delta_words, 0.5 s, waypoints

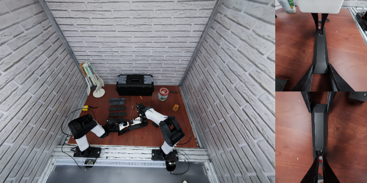R 25 885 345, -20 98 -2, -24 -3 97, 9. L -95 919 314, 84 51 20, 24 0 -97, 40. Camera 932, 0 77 64, 100 1 0

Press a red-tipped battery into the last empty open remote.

R left 4 up 3 near 4 tipnear 1 tipleft 4 close 9 L left 2 tipnear 1 tipleft 2 close 11
